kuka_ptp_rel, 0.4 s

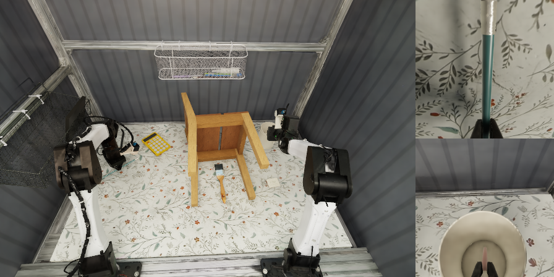R joints -6 114 75 10 -5 -3, 565 -356 139, 87 -1 -49, -1 -100 0, 6. L joints 10 131 106 -69 -3 59, 418 390 35, -7 5 -100, -76 -65 2, 5. Camera -121 -5 805, 68 -3 -73, -2 -100 2

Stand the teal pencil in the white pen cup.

R: GRIP(0.0)
L: PTP_REL {A1 0.11, A2 0.16, A3 0.28, A4 -0.20, A5 0.26, A6 0.12}
L: GRIP(0.0)
